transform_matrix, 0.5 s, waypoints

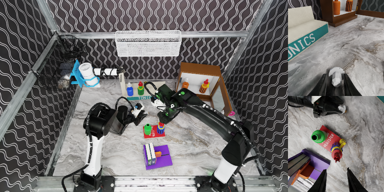R 282 -50 186, 18 16 -97, 67 -74 0, 36. L 415 57 24, 52 -79 -31, -84 -55 0, 31. Camera -122 51 888, 62 1 -78, 0 -100 -1
right matrix: 0.720 0.669 0.181 0.282 0.649 -0.743 0.164 -0.050 0.244 0.000 -0.970 0.186; gripper: 0.036
left matrix: 0.170 -0.836 0.521 0.415 -0.262 -0.548 -0.794 0.057 0.950 -0.001 -0.313 0.024; gripper: 0.031

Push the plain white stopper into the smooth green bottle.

right matrix: 0.710 0.663 0.238 0.282 0.632 -0.748 0.199 -0.049 0.310 0.009 -0.951 0.186
left matrix: 0.176 -0.833 0.525 0.415 -0.259 -0.554 -0.791 0.057 0.950 0.003 -0.313 0.037; gripper: 0.000
